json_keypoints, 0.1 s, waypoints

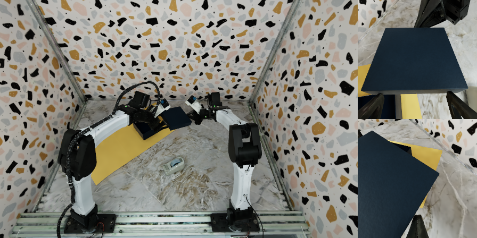R 505 -118 128, 36 76 -54, 89 -46 -6, 0. L 438 14 164, 36 -63 -68, -87 -49 -1, 85. Camera -145 -44 875, 64 -3 -77, -1 -100 2
{"right": {"points": [461.3, -209.8, 192.5, 495.9, -113.8, 128.6, 513.6, -123.0, 127.5]}, "left": {"points": [394.9, 90.4, 245.8, 392.3, -11.0, 163.0, 484.0, 39.9, 164.3]}}

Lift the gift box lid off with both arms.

{"right": {"points": [427.4, -253.0, 198.3, 459.6, -150.5, 143.8, 478.8, -159.1, 143.0]}, "left": {"points": [389.3, 22.8, 225.2, 390.4, -80.6, 145.2, 480.8, -29.7, 147.9]}}
